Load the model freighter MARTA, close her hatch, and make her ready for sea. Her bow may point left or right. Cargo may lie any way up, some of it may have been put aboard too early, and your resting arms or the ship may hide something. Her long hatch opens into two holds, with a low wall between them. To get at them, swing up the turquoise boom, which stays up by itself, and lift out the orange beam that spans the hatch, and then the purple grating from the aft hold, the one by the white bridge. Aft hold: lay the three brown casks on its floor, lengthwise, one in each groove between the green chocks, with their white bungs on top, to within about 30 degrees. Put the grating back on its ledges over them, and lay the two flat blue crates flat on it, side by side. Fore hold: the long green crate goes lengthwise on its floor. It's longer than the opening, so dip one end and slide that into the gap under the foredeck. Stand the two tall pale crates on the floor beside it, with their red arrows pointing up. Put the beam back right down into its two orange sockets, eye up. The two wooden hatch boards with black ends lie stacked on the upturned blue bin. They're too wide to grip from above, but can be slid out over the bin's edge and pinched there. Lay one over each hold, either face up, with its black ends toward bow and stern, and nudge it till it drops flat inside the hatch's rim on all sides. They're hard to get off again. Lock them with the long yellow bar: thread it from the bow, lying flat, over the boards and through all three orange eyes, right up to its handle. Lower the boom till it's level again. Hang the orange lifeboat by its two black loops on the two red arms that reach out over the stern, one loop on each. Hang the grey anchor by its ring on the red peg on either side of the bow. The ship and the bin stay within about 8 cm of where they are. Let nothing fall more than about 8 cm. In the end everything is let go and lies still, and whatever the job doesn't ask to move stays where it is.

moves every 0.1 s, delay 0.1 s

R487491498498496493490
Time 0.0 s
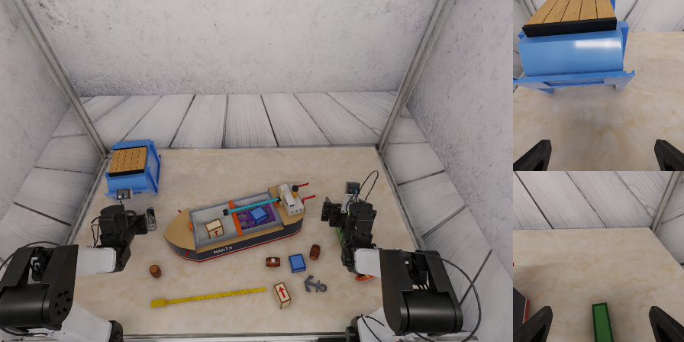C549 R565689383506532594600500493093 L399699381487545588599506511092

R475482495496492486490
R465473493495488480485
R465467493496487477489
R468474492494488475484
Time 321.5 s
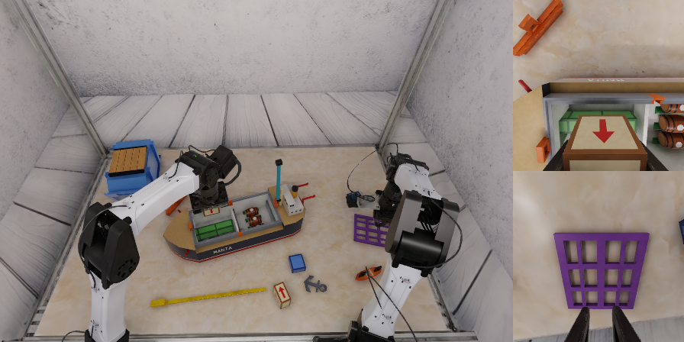C549 R594703370501600500525500597023 L462686374492596527596500529050

L502509503501500499490
L504518506502501498490
L502528505
L498534502499500500490
L498528502
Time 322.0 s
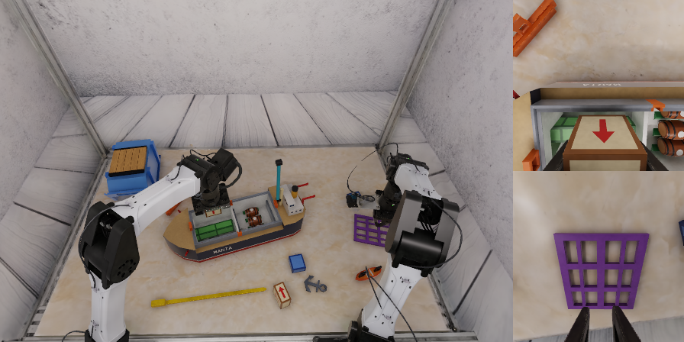C549 R594703370501600500525500597023 L462692375493596528596499529050

L498522504
L498519503
L497519502
L497521501
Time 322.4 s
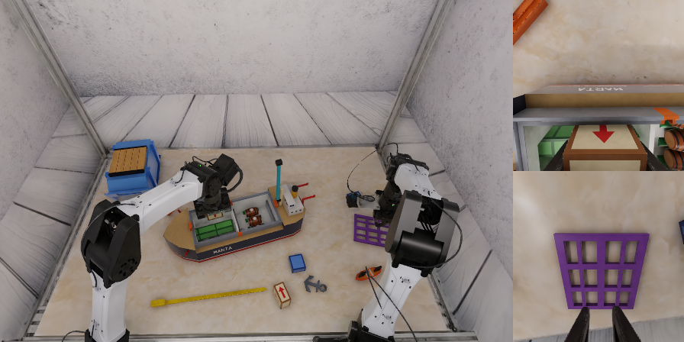C549 R594703370501600500525500597023 L463696376493595529596498528050

L497524500
L497520500
L496519499
L495517499
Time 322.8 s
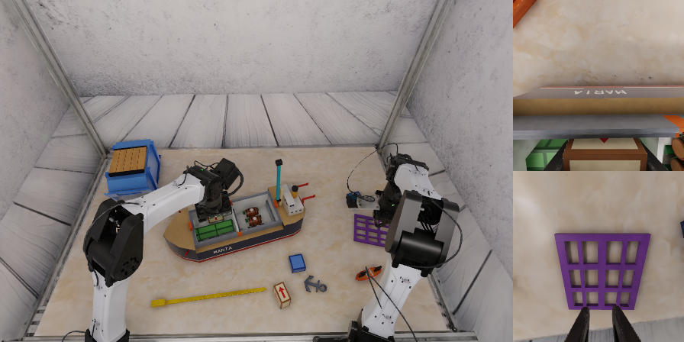C549 R594703370500600500525500597023 L463700376494596529596498528050

L495517498
L495516498
L494516498498500502490
L494517497497500502490
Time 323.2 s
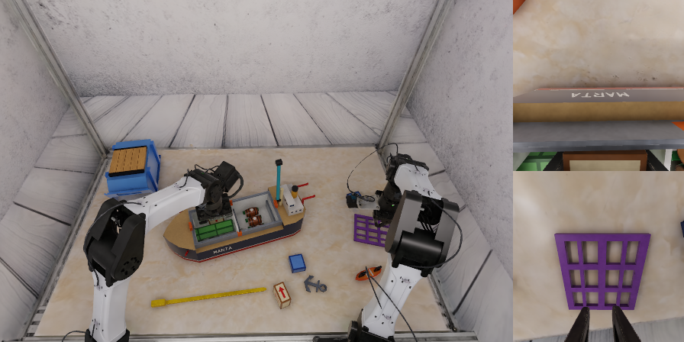C549 R594703370500600500525500597023 L464703376494595529596497528050

L494516497497500502490
L493514497
L493511497
L494510497
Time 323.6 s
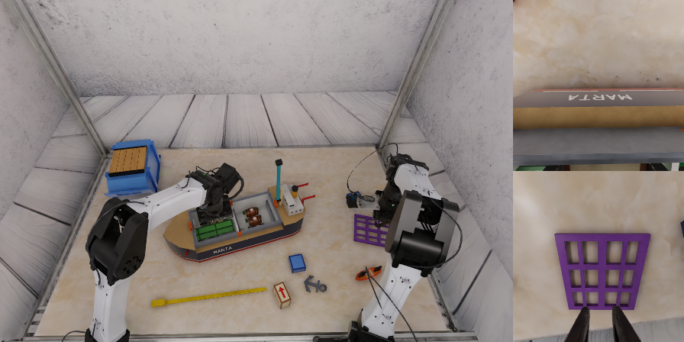C549 R594703370500600500525500597023 L464704376494596528596498528050

L494509497
L494509496
L495508497
L495505498
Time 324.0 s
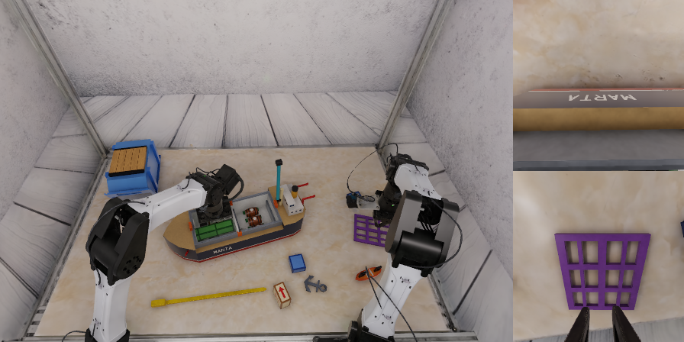C549 R594703370500600500525500597023 L463706376493596527596499528050

L497502500
L497500500
L498500500
hold
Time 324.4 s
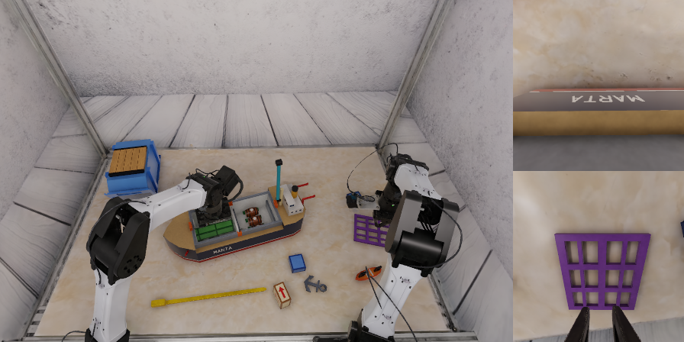C549 R594703370500600500525500597023 L462707376492596527596500528050

hold
hold
L500500499500500500521
L500500499500500500521
L500499499500500500515
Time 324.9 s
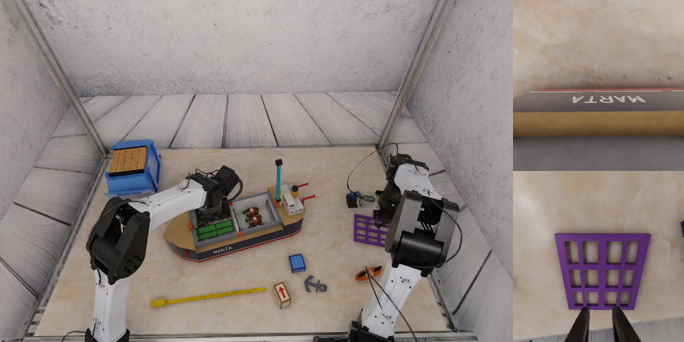C549 R594703370500600500525500597023 L462707375492596526596500528068

hold
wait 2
R501507503501500499500 L500494500
R502514506502500499500 L500489499
R502521506 L500480499
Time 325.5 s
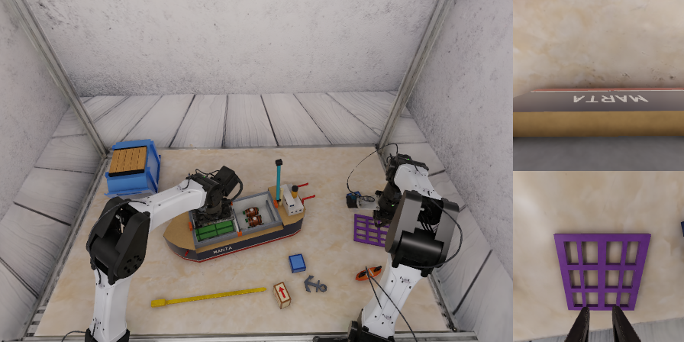C549 R594704370501600500525500597023 L462707375492596526596500528069

R502524506 L501471500
R502524504 L502464502
R501523503499500500500 L501463502
R501521502 L500466499
